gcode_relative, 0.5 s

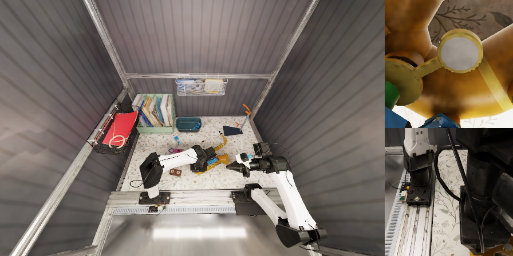R 94 -136 299, 1 96 -28, 100 -2 -2, 0. L 148 13 108, 0 -2 -100, -3 -100 2, 25. Camera -125 54 897, 63 0 -77, -1 -100 -1

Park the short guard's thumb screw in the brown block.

T2 G91 G1 X-0.1 Y0.0 Z0.0 A0.4 B-0.3 C-52.2 S25.7
